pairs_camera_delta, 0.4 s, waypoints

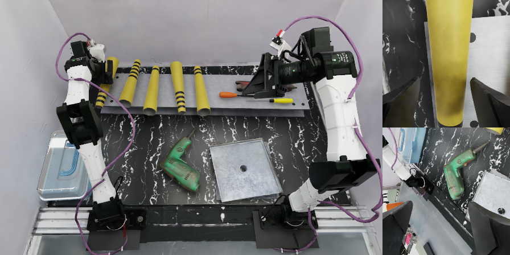R 183 -108 737, -78 3 62, 62 4 78, 73. L -387 -209 1102, 6 -15 99, 100 8 -5, 67. Camera 940, -1 -51 -86

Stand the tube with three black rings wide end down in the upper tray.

R: position x=+0 y=+0 z=+0 rotation rx=+0.0 ry=-0.1 rz=+0.0 grip=+1 | L: position x=+3 y=+5 z=+15 rotation rx=-0.3 ry=-0.1 rz=+0.0 grip=-2
